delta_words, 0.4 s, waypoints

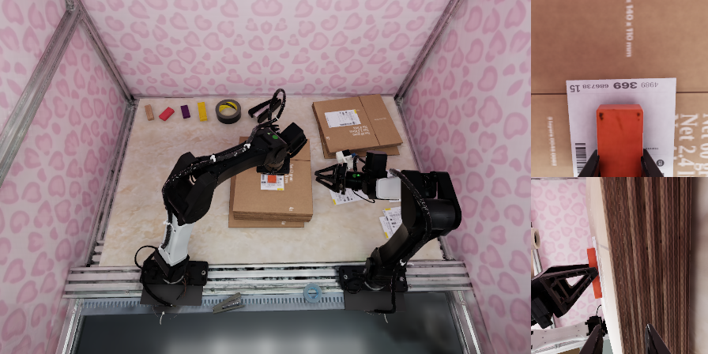R 195 858 467, -92 27 27, 25 96 -11, 32. L 35 843 487, 0 95 31, 100 1 -4, 29. Camera 941, 1 88 48, 100 -1 0

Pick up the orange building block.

R left 3 up 2 near 6 tipaway 1 ccw 1 tipleft 1 close 1 L left 3 up 7 near 3 tipleft 1 close 16
